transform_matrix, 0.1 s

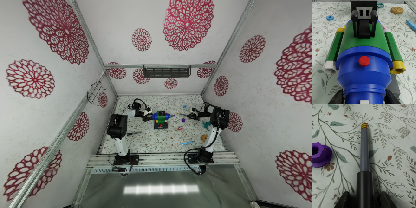R 410 -330 14, 27 74 -61, 94 -34 0, 38. L 350 96 110, 3 -91 -42, -100 -3 0, 51. Camera -137 65 878, 65 -1 -76, -2 -100 0
right matrix: 0.205 0.941 0.269 0.410 0.579 -0.338 0.742 -0.330 0.789 0.004 -0.614 0.014; gripper: 0.038
left matrix: 0.015 -0.999 0.031 0.350 -0.424 -0.035 -0.905 0.096 0.906 0.001 -0.424 0.110; gripper: 0.051

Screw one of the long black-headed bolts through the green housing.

right gripper: 0.000
left matrix: 0.017 -0.999 0.031 0.350 -0.424 -0.035 -0.905 0.096 0.905 0.002 -0.424 0.110; gripper: 0.010
